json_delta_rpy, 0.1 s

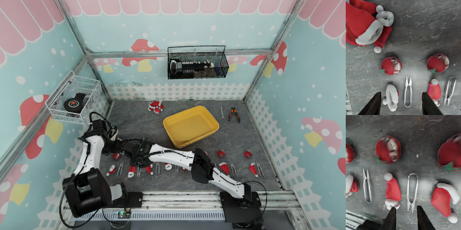R 177 239 76, 15 30 -94, 1 -95 -30, 25. L 237 375 122, 20 1 -98, 0 -100 -1, 50. Camera -121 42 884, 63 0 -78, -1 -100 0

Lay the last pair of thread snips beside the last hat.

{"right": {"position": {"x": -0.3, "y": -0.2, "z": -0.9}, "rotation": {"roll": -0.2, "pitch": 0.0, "yaw": 0.0}, "grip": 0.26}}
